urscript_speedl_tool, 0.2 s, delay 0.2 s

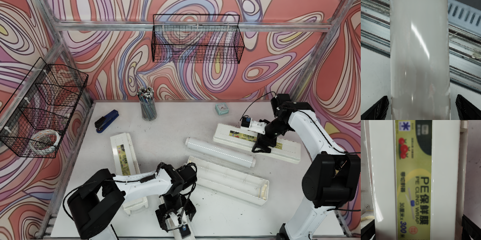R 313 732 488, -32 94 14, 34 -2 94, 88. L -8 843 200, 17 89 -41, -92 0 -39, 89. Camera 880, 0 77 64, 100 0 0

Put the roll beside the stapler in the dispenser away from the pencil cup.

speedl(in_tool([0.000, 0.000, 0.000, 0.00, 0.00, 0.00]), a=5) # right
rq_move(49) # right
speedl(in_tool([-0.004, -0.001, 0.000, 0.00, -0.03, 0.02]), a=5) # left
rq_move(22) # left
